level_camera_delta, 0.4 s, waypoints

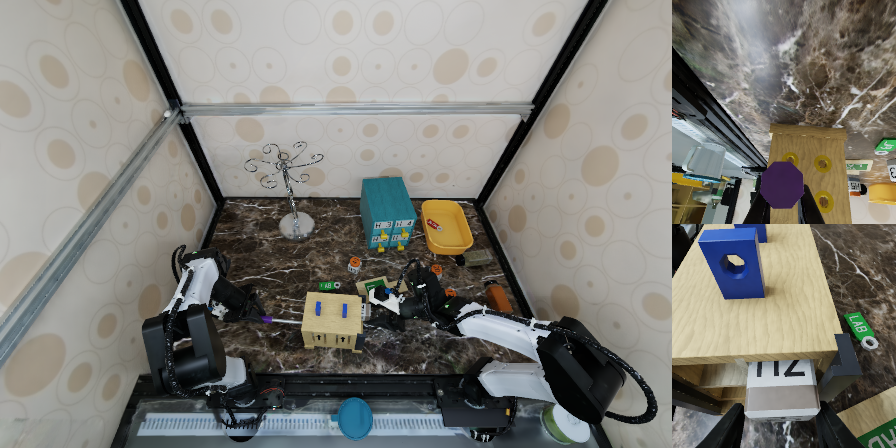R 106 777 320, -85 51 8, 11 4 99, 48. L -209 763 304, 53 84 -14, 10 10 99, 17. Camera 883, 0 76 65, 100 -1 0

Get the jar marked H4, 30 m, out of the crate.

R512492497501498503499 L500500500501500501483
